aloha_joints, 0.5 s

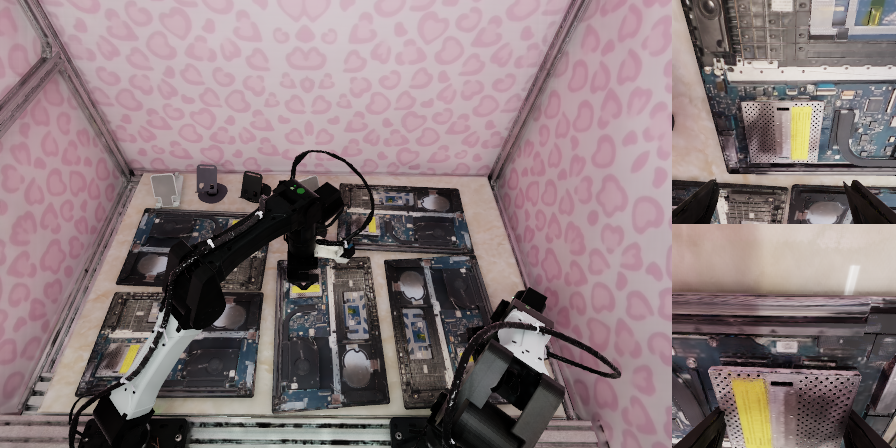R joints -40 71 33 -51 -3 49, 140 -411 26, 5 1 -100, -100 -4 -5, 79. L joints -44 141 138 -87 -1 44, 345 -19 90, 0 2 -100, -100 -6 0, 90. Camera -139 -80 882, 62 -2 -79, -1 -100 2
[-0.763, 2.459, 2.415, -1.523, -0.011, 0.762, 0.99, -0.690, 1.234, 0.584, -0.882, -0.051, 0.850, 0.87]

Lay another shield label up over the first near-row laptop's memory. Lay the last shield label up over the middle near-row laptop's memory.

[-0.763, 2.459, 2.415, -1.523, -0.011, 0.762, 1.00, -0.692, 1.237, 0.581, -0.873, -0.054, 0.850, 1.00]
